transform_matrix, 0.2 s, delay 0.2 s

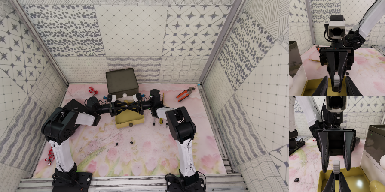R 385 34 160, -17 98 -4, 99 17 -2, 8. L 381 53 179, 18 -98 3, -98 -18 1, 31. Camera -91 -79 908, 61 2 -79, 4 -100 1
right matrix: 0.012 0.985 -0.170 0.385 0.044 0.169 0.985 0.034 0.999 -0.019 -0.041 0.160; gripper: 0.008
left matrix: 0.008 -0.983 0.184 0.381 0.034 -0.184 -0.982 0.053 0.999 0.014 0.032 0.179; gripper: 0.031

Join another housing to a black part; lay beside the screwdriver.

right matrix: 0.184 0.983 -0.014 0.390 0.110 -0.006 0.994 0.001 0.977 -0.185 -0.109 0.152; gripper: 0.000
left matrix: 0.085 -0.912 0.401 0.372 -0.031 -0.405 -0.914 0.113 0.996 0.065 -0.062 0.183; gripper: 0.032
